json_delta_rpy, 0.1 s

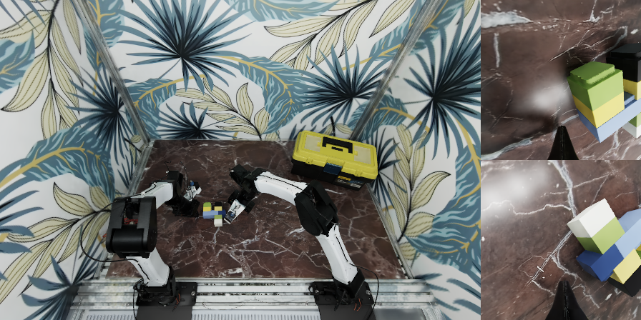R 296 79 21, -20 42 -89, 54 80 26, 0. L 287 239 19, 2 -39 -92, -26 -89 38, 0. Camera -111 60 885, 63 -1 -78, -1 -100 1

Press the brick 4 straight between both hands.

{}
